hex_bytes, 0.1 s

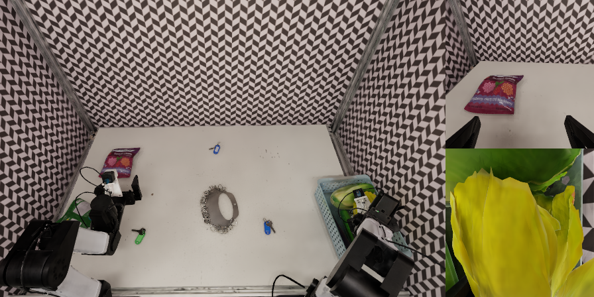R 500 829 346, 53 78 34, 83 -56 1, 86. L -364 765 487, -9 15 98, 100 -1 9, 93. Camera 883, -1 77 64, 100 1 0

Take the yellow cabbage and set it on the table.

80F7FF8007FB80B8121DB800800800800800800000
